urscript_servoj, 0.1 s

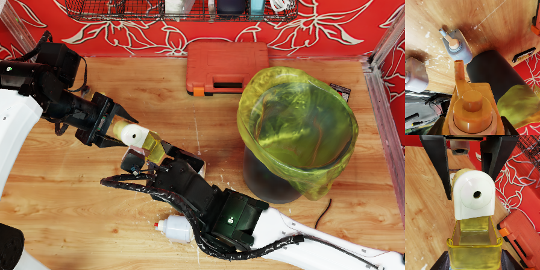R joints 65 89 68 -8 26 -22, 269 80 257, 74 52 -42, 67 -53 52, 47. L joints -7 101 101 -81 38 -66, 329 158 246, 5 -64 -77, 82 -41 40, 45. Camera 12 -24 838, 46 3 -89, 2 -100 -2
servoj([1.1331, 1.5604, 1.1920, -0.1376, 0.4583, -0.3878]) # right
rq_move(125) # right
servoj([-0.1299, 1.7591, 1.7550, -1.4145, 0.6691, -1.1554]) # left
rq_move(131) # left

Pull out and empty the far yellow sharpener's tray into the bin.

servoj([1.1657, 1.5609, 1.1670, -0.1053, 0.4818, -0.3693]) # right
rq_move(249) # right
servoj([-0.1319, 1.7591, 1.7547, -1.4048, 0.6680, -1.1448]) # left
rq_move(255) # left
